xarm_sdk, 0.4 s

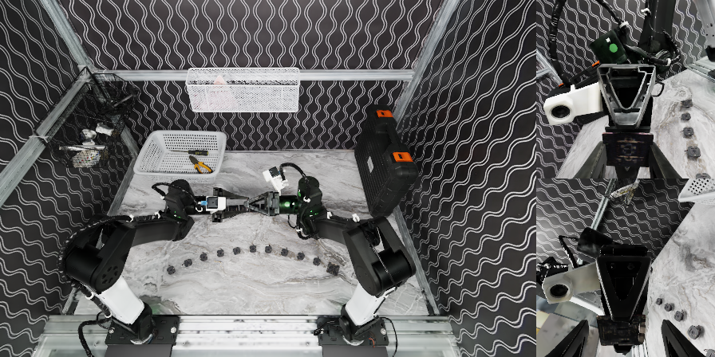R 299 -3 228, 0 100 -1, 48 -1 -88, 66. L 298 13 229, 0 -100 2, -87 -1 -48, 37. Camera -125 -62 879, 63 0 -78, 0 -100 0
right.set_servo_cartesian([299.4, -3.2, 227.7, -90.7, -28.4, 0.4])
right.set_gripper_position(601)
left.set_servo_cartesian([297.8, 13.1, 228.9, -87.4, -61.0, 177.6])
left.set_gripper_position(337)

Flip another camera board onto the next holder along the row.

right.set_servo_cartesian([295.3, -0.8, 228.4, -90.9, -28.0, 0.5])
right.set_gripper_position(607)
left.set_servo_cartesian([297.8, 13.1, 228.4, -87.6, -61.3, 177.8])
left.set_gripper_position(289)
